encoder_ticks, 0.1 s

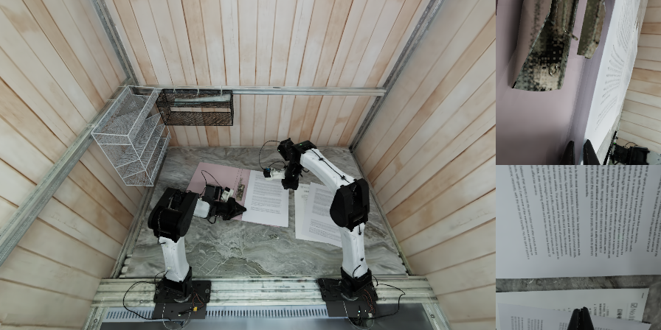R joints 26 124 116 -80 -4 -53, 382 -109 116, 0 9 -100, 98 -20 -2, 0. L joints -14 111 42 17 53 -46, 324 84 14, 17 -86 -48, 12 -46 88, 8. Camera -126 72 876, 65 -1 -76, -1 -100 1
2339,3454,3365,1141,2000,1442,0,1890,3309,2528,2241,2647,1526,8

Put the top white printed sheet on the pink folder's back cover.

2339,3454,3366,1140,2000,1442,0,1899,3308,2532,2229,2651,1539,5
